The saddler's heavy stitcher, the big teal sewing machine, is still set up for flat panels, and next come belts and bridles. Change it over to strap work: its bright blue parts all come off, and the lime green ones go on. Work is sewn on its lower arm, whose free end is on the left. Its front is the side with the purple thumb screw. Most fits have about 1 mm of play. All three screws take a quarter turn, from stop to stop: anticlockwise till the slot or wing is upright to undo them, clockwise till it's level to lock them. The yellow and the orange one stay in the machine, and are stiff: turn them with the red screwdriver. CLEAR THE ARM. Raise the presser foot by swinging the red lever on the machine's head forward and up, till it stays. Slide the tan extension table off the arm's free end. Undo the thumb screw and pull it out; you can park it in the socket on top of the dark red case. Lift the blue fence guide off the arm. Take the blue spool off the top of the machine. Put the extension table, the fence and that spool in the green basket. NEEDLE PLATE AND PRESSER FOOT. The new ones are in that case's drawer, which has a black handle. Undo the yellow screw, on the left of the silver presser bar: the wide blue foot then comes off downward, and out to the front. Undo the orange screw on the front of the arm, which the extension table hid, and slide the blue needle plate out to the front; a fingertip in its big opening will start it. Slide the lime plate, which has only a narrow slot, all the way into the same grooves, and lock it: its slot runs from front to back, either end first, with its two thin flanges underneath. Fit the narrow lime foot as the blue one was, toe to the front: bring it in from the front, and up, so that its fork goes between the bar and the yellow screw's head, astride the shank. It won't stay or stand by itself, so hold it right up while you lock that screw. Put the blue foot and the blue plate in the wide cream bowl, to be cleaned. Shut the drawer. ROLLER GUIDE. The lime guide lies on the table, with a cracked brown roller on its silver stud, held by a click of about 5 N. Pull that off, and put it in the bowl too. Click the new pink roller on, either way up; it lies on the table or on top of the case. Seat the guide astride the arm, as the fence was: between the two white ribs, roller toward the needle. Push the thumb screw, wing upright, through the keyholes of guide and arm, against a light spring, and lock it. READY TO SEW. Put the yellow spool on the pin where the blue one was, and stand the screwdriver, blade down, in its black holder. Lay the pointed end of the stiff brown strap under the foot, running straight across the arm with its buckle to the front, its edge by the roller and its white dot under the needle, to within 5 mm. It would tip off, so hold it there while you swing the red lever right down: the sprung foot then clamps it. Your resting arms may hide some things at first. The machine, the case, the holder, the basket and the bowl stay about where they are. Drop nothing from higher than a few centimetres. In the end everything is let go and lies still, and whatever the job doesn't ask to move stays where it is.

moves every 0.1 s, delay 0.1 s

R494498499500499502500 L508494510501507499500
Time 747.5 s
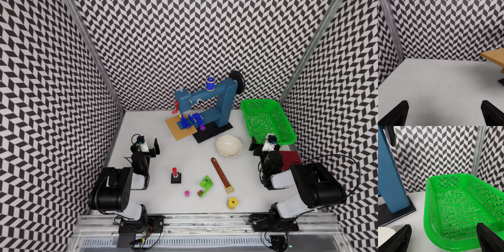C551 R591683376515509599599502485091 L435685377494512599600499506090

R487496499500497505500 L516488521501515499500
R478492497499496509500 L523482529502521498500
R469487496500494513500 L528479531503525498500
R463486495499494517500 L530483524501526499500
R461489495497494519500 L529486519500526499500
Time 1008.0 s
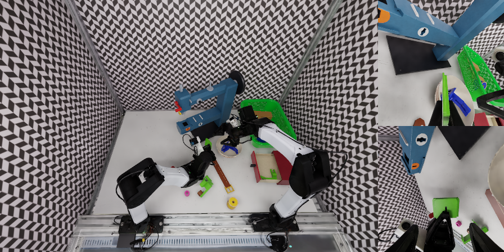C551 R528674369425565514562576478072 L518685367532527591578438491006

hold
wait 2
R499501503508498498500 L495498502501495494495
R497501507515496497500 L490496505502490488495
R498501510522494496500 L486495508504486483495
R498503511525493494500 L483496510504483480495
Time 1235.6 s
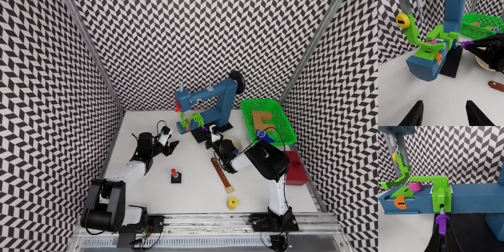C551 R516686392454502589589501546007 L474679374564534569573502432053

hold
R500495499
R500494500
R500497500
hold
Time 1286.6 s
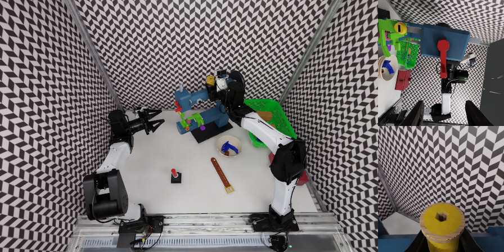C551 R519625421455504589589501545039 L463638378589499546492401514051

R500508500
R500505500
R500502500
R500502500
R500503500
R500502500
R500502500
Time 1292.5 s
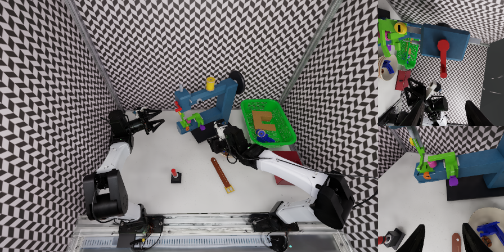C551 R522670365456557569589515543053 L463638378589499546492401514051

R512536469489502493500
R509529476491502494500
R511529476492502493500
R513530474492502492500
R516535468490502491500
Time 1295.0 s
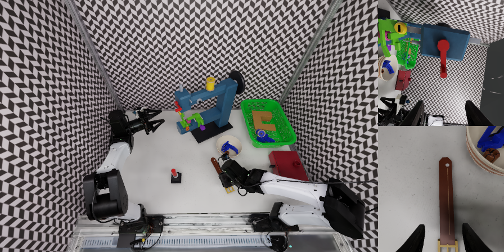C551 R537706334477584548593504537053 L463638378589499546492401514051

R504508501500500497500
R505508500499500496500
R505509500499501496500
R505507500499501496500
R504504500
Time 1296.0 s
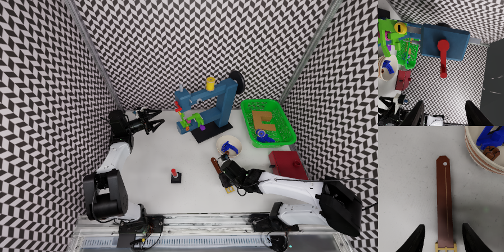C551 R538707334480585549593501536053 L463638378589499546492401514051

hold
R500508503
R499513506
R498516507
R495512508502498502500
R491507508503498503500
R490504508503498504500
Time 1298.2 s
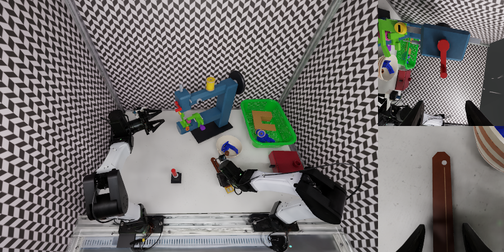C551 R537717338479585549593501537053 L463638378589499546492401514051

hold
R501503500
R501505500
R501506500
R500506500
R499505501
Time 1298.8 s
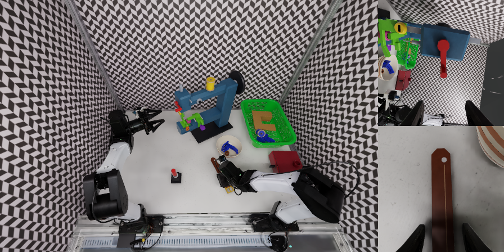C551 R537719338480585548593501537053 L463638378589499546492401514051

R499505501
R499505501
R500507499
R502507498
R500500500500500500500
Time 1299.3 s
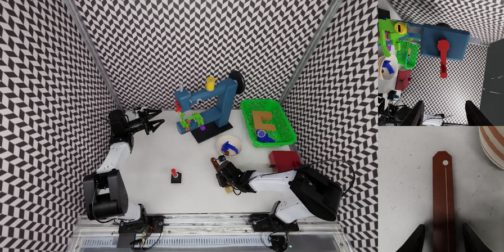C551 R536719340478583551593502537053 L463638378589499546492401514051

R500500500
hold
hold
R500500499500500500460
R500500500500500500460
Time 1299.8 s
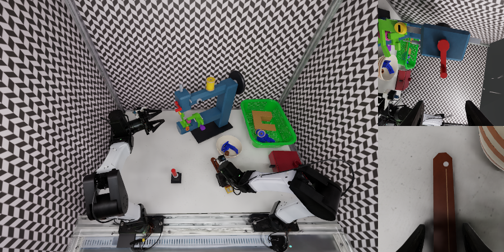C551 R536719340478583551593502537044 L463638378589499546492401514051

R500500500500500500466
R501500500500500500472
R500500500500500500472
R500500500500500500472
R498492502501500501490
R495484504502500502490
R496472504
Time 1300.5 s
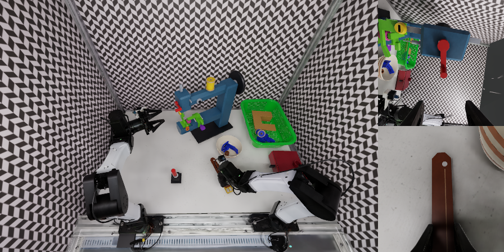C551 R536719339478584550593502537029 L463638378589499546492401514051

R495461504502500502490
R495453504503500503490
R498453502
R501469499
R502483498
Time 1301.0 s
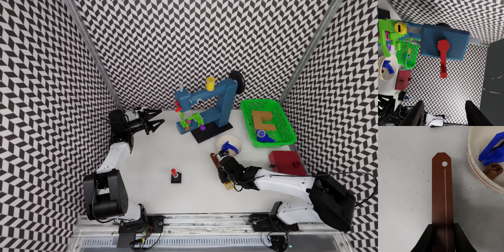C551 R535706341475582552593504537029 L463638378589499546492401514051

R502493498
R500493500
R497491502
R496490503
R496490504502500502490
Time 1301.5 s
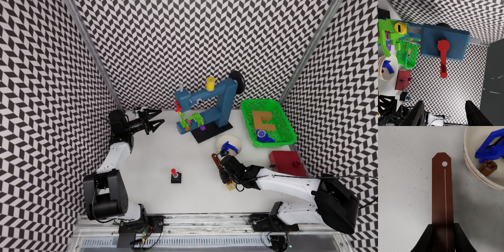C551 R536705340478583551593502537029 L463638378589499546492401514051

R497493503
R499497502
hold
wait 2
R495496503 L507500503
R491492506 L515500506
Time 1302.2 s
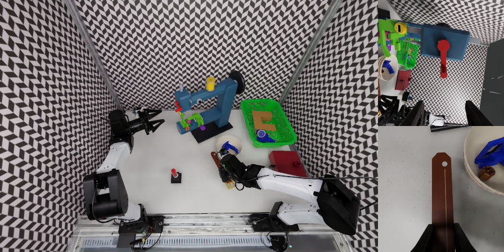C551 R535703340476582552593503537029 L464638379589499546492401514051

R482483512500499500490 L521500509
R476480516499498499490 L521499512
R473480516498497498490 L511496511
R472481515497496497490 L503494508
R474484512497496496490 L498493505
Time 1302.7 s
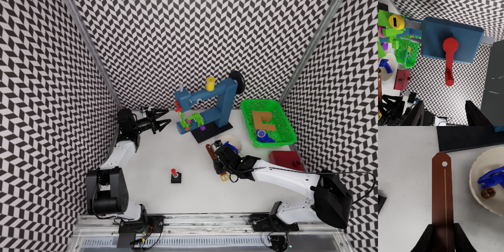C551 R525691349474580554592505538029 L471640381589500545492402516051

R473485510496495495490 L498494504
R473485510496495495490 L499494503
R474486510496495496490 L499494503
R474488510495495496490 L499495502
R476492508495495495490 L499497502
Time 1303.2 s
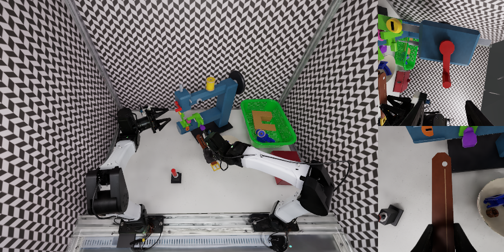C551 R513679356472580553591504542029 L471638381589499546492401514051

R479496507495495495490
R485502502495496495490
R490507503495497496490
R491510505496497496490
R491510507496498497490
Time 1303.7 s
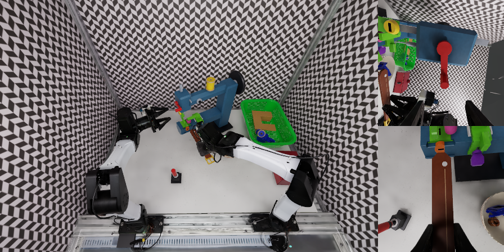C551 R507675360472582551590503544029 L471638382589499546492401514051

R493510506497498498490
R494510506497498498490
R495510506498499498490
R494510509
R494511509
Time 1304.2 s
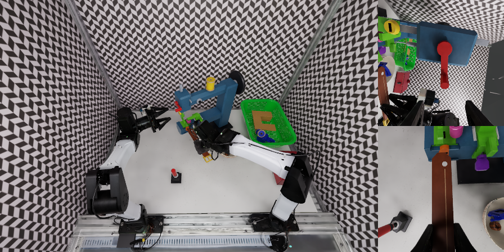C551 R505675362472582550589502546029 L471638382589499546492401514051

R494511509
R496511506
R497511504497499499490
R498511502497499499490
R498510502
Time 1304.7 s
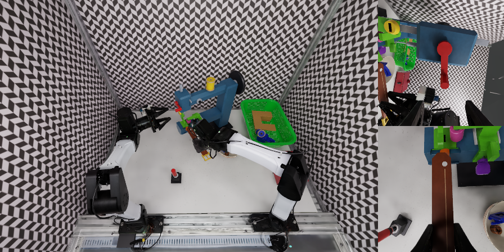C551 R504675364472582550589502545029 L471638382589499546492401514051

R498510501
R497510501
R498509501
R499506501
hold
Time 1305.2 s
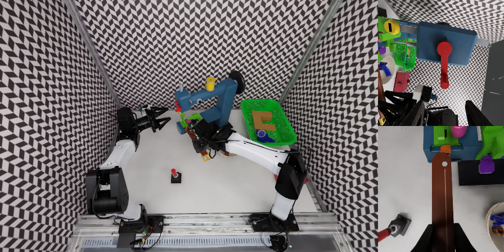C551 R503678364473584548589502546029 L471638382589499546492401514051

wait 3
R499499503 L505499502
R497499506 L509499504
R497500507 L511499505
R498502505 L509501504
R499503503 L508501503
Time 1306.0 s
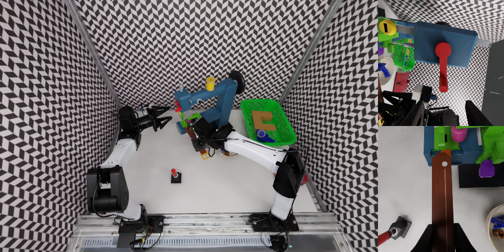C551 R502677366473583548589503546029 L473638383589499546492401513051

R499502504500500499490 L508501504
R498501505 L510500504
R498501506 L510500505
R499502504 L508500504
R500502502 L505500503
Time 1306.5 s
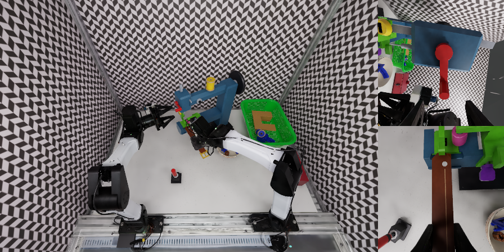C551 R501677368473583549589503546029 L476638384589499546492401514051

R501503500 L503500501
R501502500 L502500500
R500502501 L503501500
R500503500 L503501500
R500502500 L502501500
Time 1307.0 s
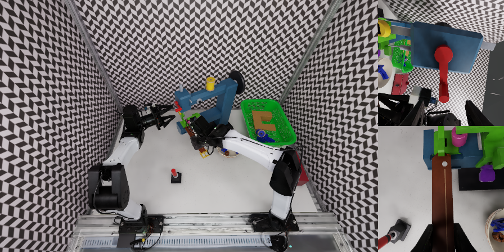C551 R501677368473583548589502546029 L476638385589499546492401514051

hold
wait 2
R499502504 L506500502
R497502508 L511500505
R495502512 L515500507
R494500513 L515500509
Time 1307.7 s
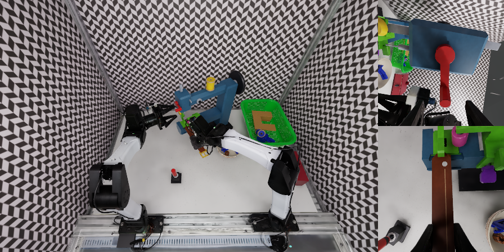C551 R501678370474584548589502546029 L480638386589500545493401514051

R494499512 L508499507
R493499511 L503499504
R493500510 L499499502
R494501510 L499499501
R495502509
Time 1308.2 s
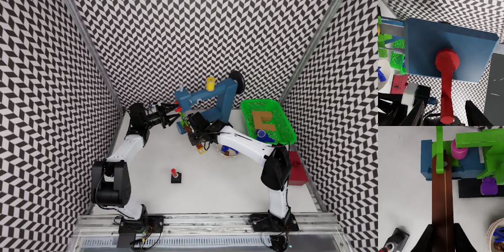C551 R498678376474583549589502545029 L482638387589500546493401514051

R496501508
R496501507
R497500506
R497501505
R497501505
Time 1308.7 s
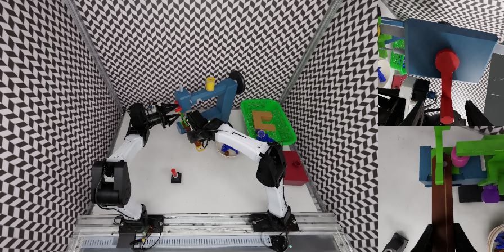C551 R497679379474583549589502545029 L482638387589500546492401514051

R497502506
R497502506
R498501504
R499500502
hold
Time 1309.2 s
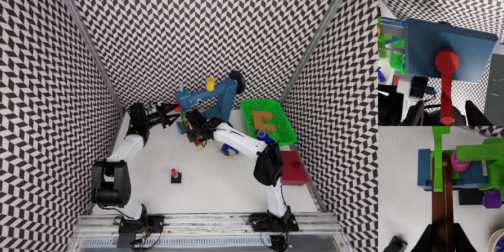C551 R496680381474584548589502546029 L482638387589500546492401514051

hold
hold
hold
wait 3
L500499500500500499467
L499499500500500499467
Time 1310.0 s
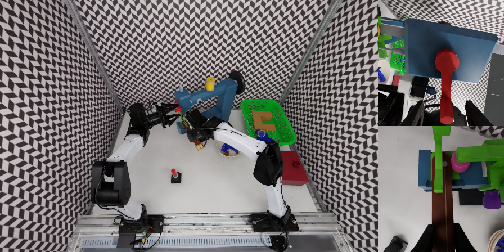C551 R496679381473583548589502546029 L482638387589500546492401514043

L499499500500500499482
hold
hold
hold
L501505499505500503500
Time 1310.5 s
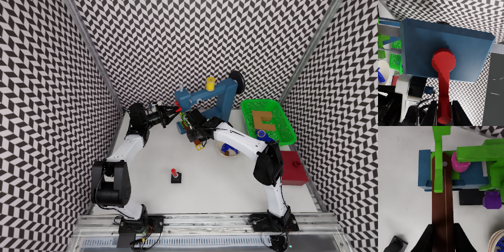C551 R496680381473584548589502546029 L482638387589499546492401513018

L501509499511500506500
L500512499517500510500
L500515500521499511500
L499518500522499512500
L499521501523499513500
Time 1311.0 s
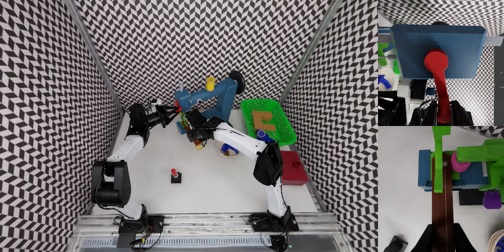C551 R496680381473584548589502546029 L482639387589498546500400495018

L498521503523499513500
L498524503522499514500
L497526504521499514500
L497529505519499514500
L496531506519499514500
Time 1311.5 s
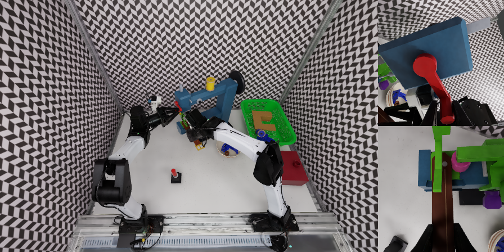C551 R496680381473584548589502546029 L482639387589496545512406467018

L495532507518498514500
L494532508518498514500
L493531509517497513500
L492529511518496513500
L491527512519496513500
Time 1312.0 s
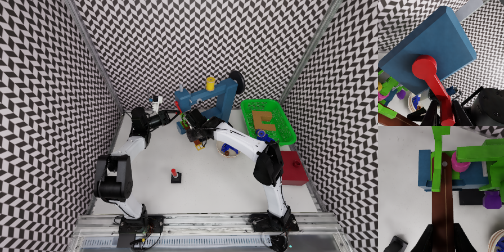C551 R496680381473584548589502546029 L482645389590497543525423441018

L490524512520496513500
L490521512521496513500
L490517511522496513500
L492514510523497513500
L494510508521498512500
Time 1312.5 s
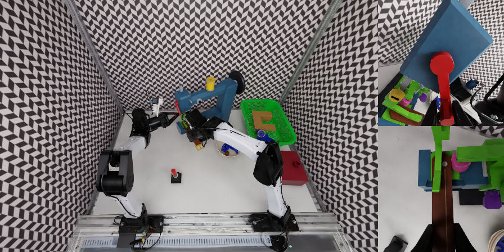C551 R496680381473584548589502546029 L479651392589499545536443426018

L495508507518499510500
L495505506517499509500
L496503507516499508500
L496503506515500508500
L496502506515500508500
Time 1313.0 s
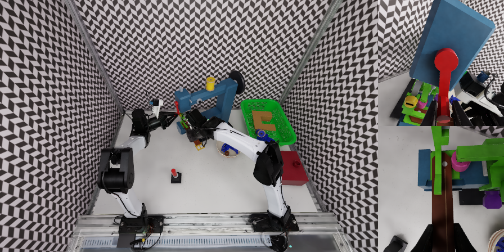C551 R496680381473584548589502546029 L478653395589499546542461418018

L496502506514500508500
L497502505514501508500
L497502505514501508500
L497503505514501508500
L497503504513501507500
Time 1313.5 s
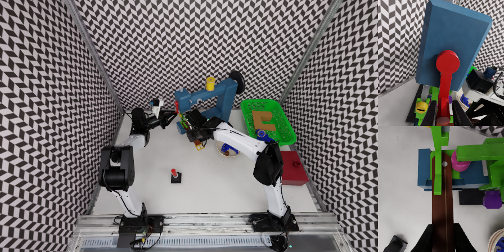C551 R496680381473584548589502546029 L477653397588499547545478414018

L496504505513501507500
L496504505513501507500
L496504506513501508500
L496503506513500508500
L495504507513499508500
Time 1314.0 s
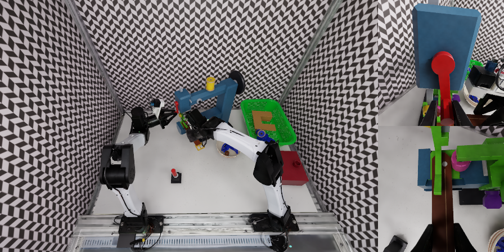C551 R496680381474584548589502546029 L477653398590499545544496411018

L495505506509499506500
L495505505505499504500
L495505505502499502500
L496505504
L496505504
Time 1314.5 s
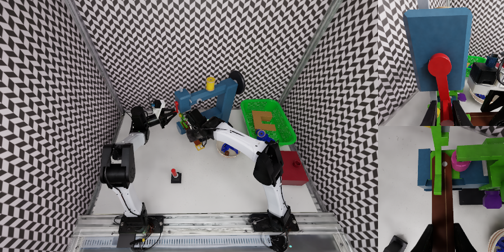C551 R496680381474584548589502546029 L476653398590499544544504410018

L496505504
L496505503
L497504503
L498503501
L499502501
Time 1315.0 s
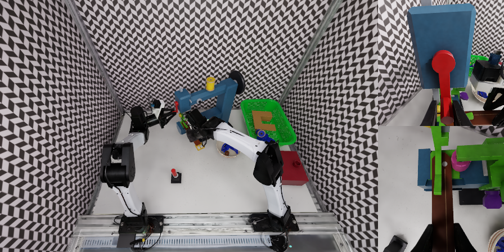C551 R496680381474584548589502546029 L475653399589499545545506411018

L500502500
hold
hold
hold
hold
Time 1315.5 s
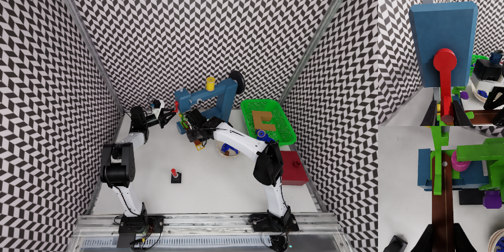C551 R496680381473584548589502546029 L475654399589499545545505411018

hold
R499500500501500500537 L501501500499500500527
R499500500501500500537 L500501500499500500527
R500500500500500500531 L501500500500500500515
R502502499
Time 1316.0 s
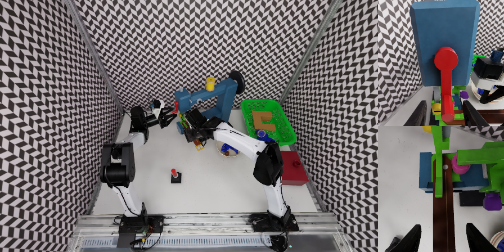C551 R495679381472583549589503546065 L475654400589500545545504411044

R503502498
R502502497
R502502498
R504496495 L497497495
R505489494500500499500 L494496491502500500500
R505485491 L489496488
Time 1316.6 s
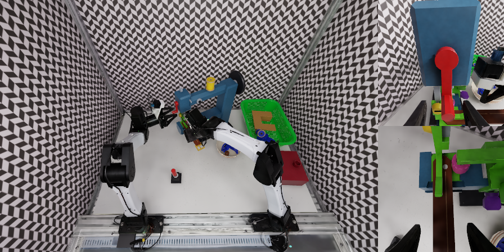C551 R496679381473583548589502546065 L475654400589500546546504411044

R506481490 L486496486
R507477489 L485492484503501500500
R507471488 L486488482504502501500
R507466486502500502500 L483487479504503501500
R507465485502500502500 L481489478504503501500
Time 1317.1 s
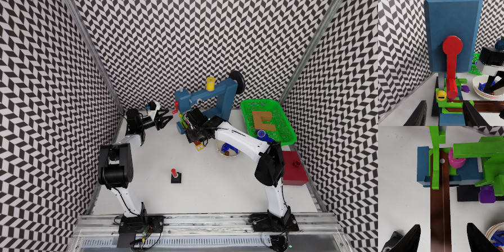C551 R498676378475585547589501546065 L468655398588501548548503412044

R507468485502501502500 L481492478503503500500
R506475487 L489494481502503500500
R505478488 L493493482503504500500
R505480489 L495491483503504500500
R505479489 L493490483503503500500
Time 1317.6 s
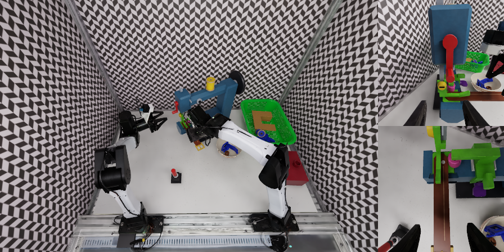C551 R499671375475584547589500546065 L462656394588500548547504412044

R505477489501501502500 L493491484502502500500
R505476490502501503500 L494491484502502500500
R505476490502501503500 L494491485502503500500
R505478490502501503500 L494492485502503500500
R504482491 L496492486
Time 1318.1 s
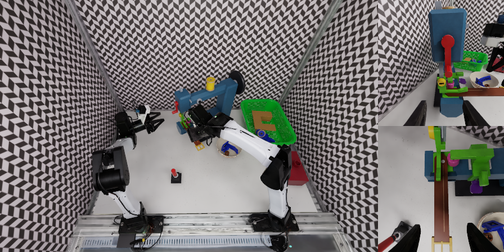C551 R501667373474584548589501547065 L458655392588500547547505412044

R503485492 L499492487
R503487493 L502492488
R502488494 L502492489
R502488494 L502492490
R502488494 L501493492
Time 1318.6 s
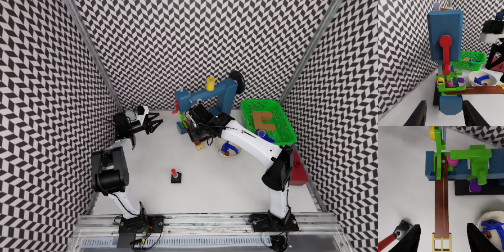C551 R501666373474584548589501546065 L458654390589500546546505411044

R502489495 L500496495
R502494497 L500500498
hold
R501505500
R500506500
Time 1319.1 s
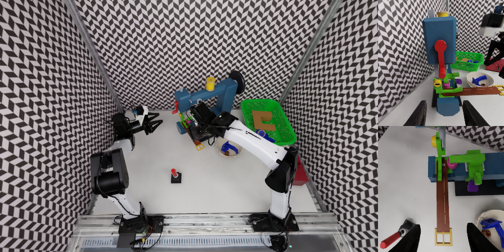C551 R501661371472582550589502546065 L458653389589499545545506411044

R500506500
R500506500
R500506500
R500505501
R499504501
R499502501
R499502501
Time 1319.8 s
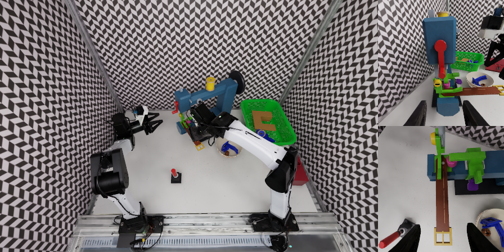C551 R502662371473583549589502546065 L458653389589499545545506411044

R499502501
R499502501
R499502501
R499502501
R499502501
R499502501
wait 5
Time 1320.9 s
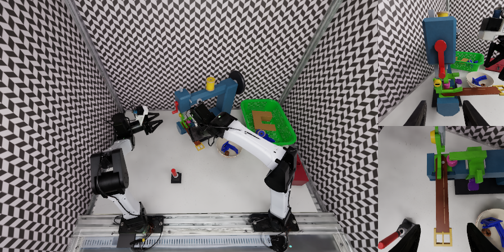C551 R501663371473583549589502546065 L458653389589499545545506411044

hold
hold
hold
hold
hold
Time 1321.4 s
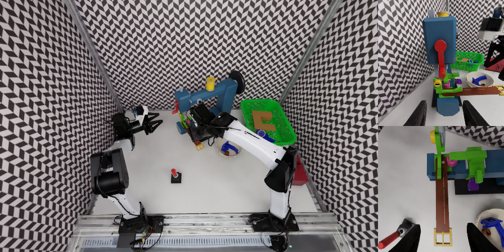C551 R501663371473583549589502546065 L458653389589499545545506411044

hold
hold
hold
hold
hold
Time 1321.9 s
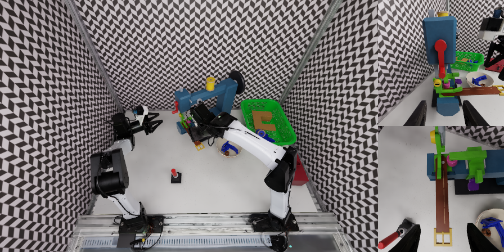C551 R501663371473583549589502546065 L458653389589499545545506411044

done
